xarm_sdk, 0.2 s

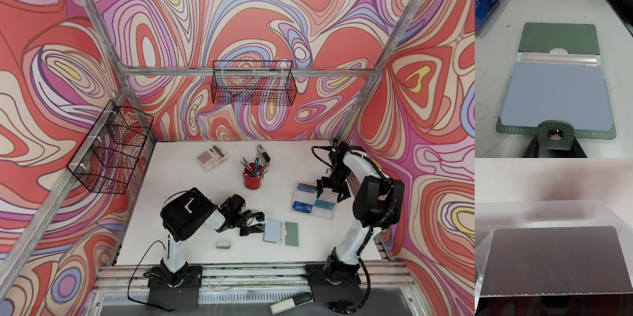R 281 -342 108, -27 6 -96, -27 -96 2, 84. L 184 -41 13, -10 -85 -51, -99 11 2, 21. Camera -124 74 888, 63 -1 -77, -2 -100 1
right.set_servo_cartesian([280.9, -342.1, 107.6, 179.1, 16.1, -15.9])
right.set_gripper_position(793)
left.set_servo_cartesian([183.6, -40.8, 12.9, 177.7, -59.3, -94.1])
left.set_gripper_position(196)

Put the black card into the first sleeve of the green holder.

right.set_servo_cartesian([283.6, -345.4, 101.1, 179.7, 17.1, -15.3])
right.set_gripper_position(745)
left.set_servo_cartesian([183.7, -40.9, 12.9, 177.6, -59.3, -94.1])
left.set_gripper_position(131)
